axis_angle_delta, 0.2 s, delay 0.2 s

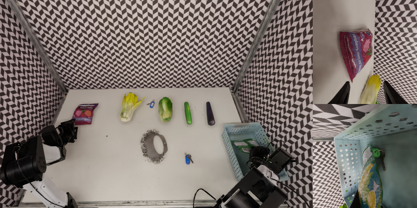R 263 -510 81, 79 -20 -58, -59 1 -81, 10. L 424 401 68, 93 -9 -36, 36 -4 93, 54. Camera -109 -48 883, 64 0 -77, -1 -100 -1

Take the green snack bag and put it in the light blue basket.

right position: 0.0 0.2 -0.1; rotation: 0.92 0.26 0.28 0.8; gripper: 0.7
left position: 0.0 0.0 0.0; rotation: 0.57 -0.71 -0.41 0.2; gripper: 5.4
